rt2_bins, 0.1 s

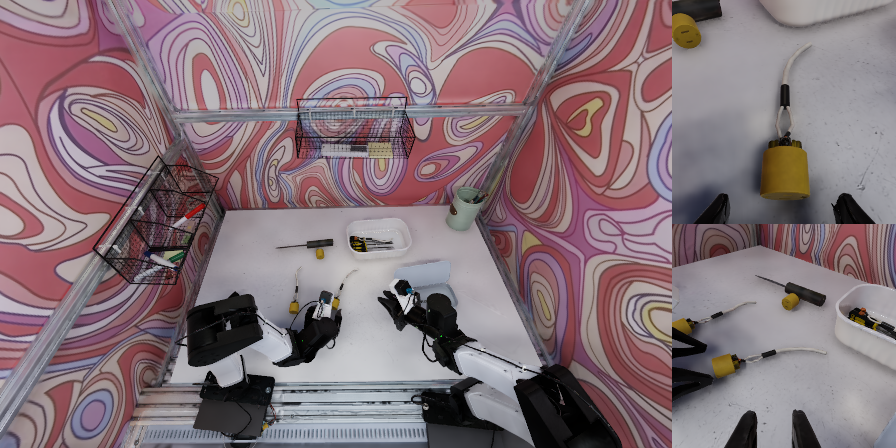R 251 -99 130, 60 75 -28, 78 -62 0, 19. L 242 67 37, 85 -23 -47, -25 -97 1, 55. Camera -134 -10 897, 65 8 -75, 9 -100 -3

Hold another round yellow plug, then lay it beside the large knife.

0 128 128 128 128 128 128 202 130 129 125 130 129 129 105
